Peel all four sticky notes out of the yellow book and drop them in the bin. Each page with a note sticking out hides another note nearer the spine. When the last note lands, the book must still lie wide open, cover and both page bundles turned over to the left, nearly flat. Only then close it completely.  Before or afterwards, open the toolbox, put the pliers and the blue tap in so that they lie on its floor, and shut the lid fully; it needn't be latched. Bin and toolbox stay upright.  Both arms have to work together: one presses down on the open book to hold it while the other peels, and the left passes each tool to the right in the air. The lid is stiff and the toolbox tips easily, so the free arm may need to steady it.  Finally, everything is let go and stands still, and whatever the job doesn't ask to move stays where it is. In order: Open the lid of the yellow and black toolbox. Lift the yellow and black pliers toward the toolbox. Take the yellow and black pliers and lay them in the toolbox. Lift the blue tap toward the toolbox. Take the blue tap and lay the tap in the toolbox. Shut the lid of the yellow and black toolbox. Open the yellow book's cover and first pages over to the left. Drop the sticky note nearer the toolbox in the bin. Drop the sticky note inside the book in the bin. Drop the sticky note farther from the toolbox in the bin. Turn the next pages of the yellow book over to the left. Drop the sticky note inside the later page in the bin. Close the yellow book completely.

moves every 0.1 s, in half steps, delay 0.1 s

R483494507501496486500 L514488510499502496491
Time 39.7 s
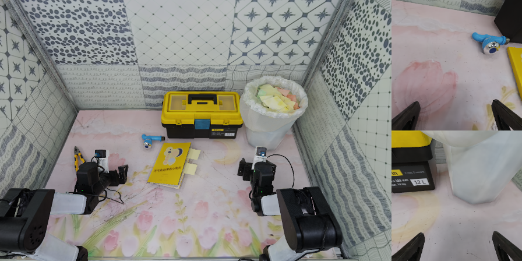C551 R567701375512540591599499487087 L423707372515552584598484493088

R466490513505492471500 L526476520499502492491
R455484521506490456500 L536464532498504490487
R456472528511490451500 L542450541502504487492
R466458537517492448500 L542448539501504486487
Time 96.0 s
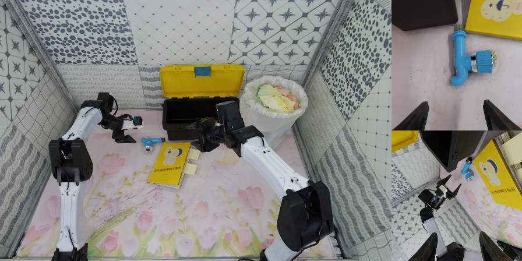C551 R501660376427555541523575439053 L437704412554583517502519402067

L531520494492504491500
L531520492492504491500
L529516493492504491500
L528510489492504491500
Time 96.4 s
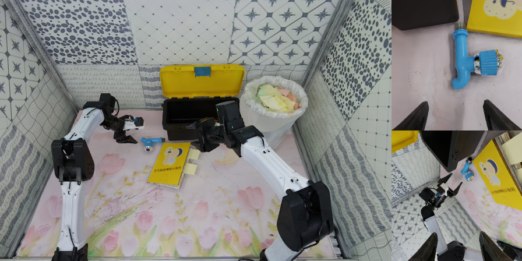C551 R501660376427555541523575439053 L438706413554583516501519402067

L528506489492502491500
L526504487492502491500
L526504485492502491500
L526504485490504492500
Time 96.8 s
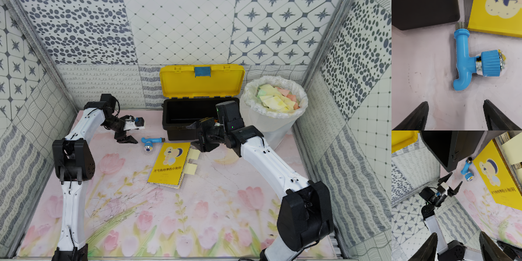C551 R501660376427555541523575439053 L438707414554583517501519402067

L524506485491502494500
L516506487493502495500
L506506489493500497500
L499504492
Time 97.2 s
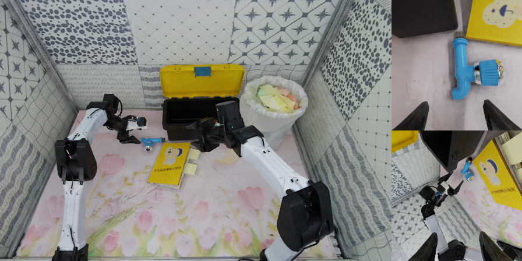C551 R501660376427555541523575439053 L442707413557581515500518402067

L497504493
L495504497
L498504498
hold
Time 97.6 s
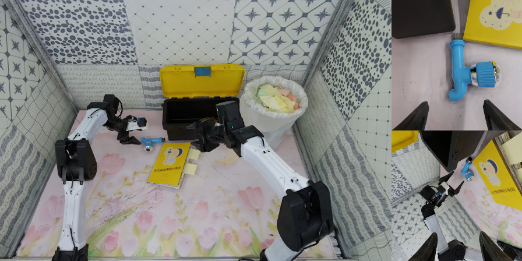C551 R501660376427555541523575439053 L442707412557581513500516401067

hold
hold
L504516501500500500487
L511528502500500500487
L511530504500500500492
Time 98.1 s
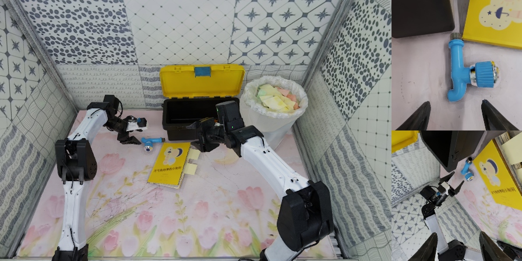C551 R501660376427555541523575439053 L442708411557581512501514401059

L514526510504500501493
L514522512506502501494
L514520510
L510512512
